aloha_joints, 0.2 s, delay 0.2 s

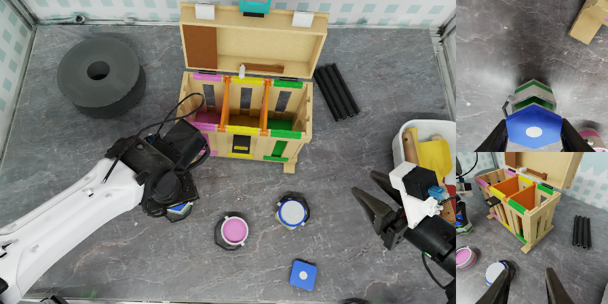R joints -6 40 32 -25 -41 -24, 252 -225 206, 71 57 -41, 63 -78 1, 39. L joints -36 99 69 -59 0 -55, 251 123 62, 1 -1 -100, 35 -94 1, 52. Camera 122 1 729, 33 2 -94, 3 -100 -1
[-0.631, 1.735, 1.206, -1.021, -0.001, -0.966, 0.59, -0.113, 0.699, 0.562, -0.436, -0.715, -0.420, 0.44]

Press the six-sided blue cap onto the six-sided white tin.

[-0.639, 1.745, 1.191, -0.993, -0.009, -0.973, 0.50, -0.113, 0.699, 0.562, -0.436, -0.715, -0.420, 0.46]
